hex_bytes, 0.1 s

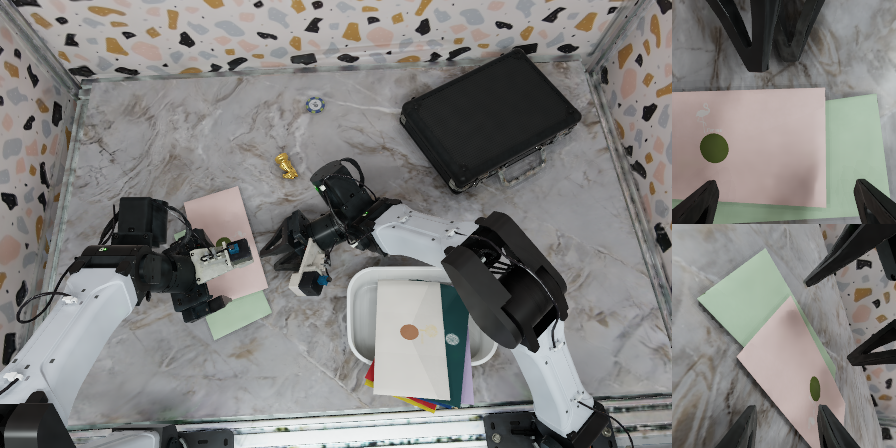R -111 790 255, -86 42 -30, -51 -80 32, 38. L -200 766 217, 38 90 22, 33 9 -94, 85. Camera 828, 0 93 38, 100 0 0

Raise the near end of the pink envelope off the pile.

7FF80C7FF8008008008DD80080080080080080000F
